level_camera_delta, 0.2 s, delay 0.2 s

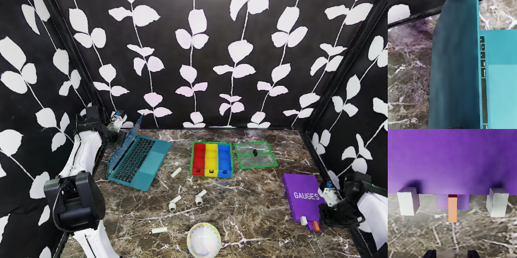R 462 737 244, 0 100 6, 100 1 -8, 26. L -329 642 569, 11 80 60, 95 8 -29, 0. Camera 836, -1 72 70, 100 1 0

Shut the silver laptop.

R500500500500500500499 L579569467477502482500
